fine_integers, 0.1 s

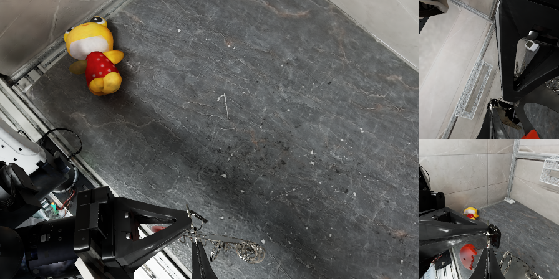R 119 -14 373, 51 84 -18, 85 -52 0, 1. L 126 28 378, 83 -56 1, -23 -35 -91, 2. Camera 145 -2 750, 19 18 -97, 70 -71 0
11902,-1399,37294,-17725,-9914,-14707,106,12583,2798,37847,-12847,15002,-19198,214

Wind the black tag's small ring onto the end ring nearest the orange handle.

11901,-1403,37274,-17731,-9921,-14703,0,12657,2900,37291,-12812,15029,-18989,0
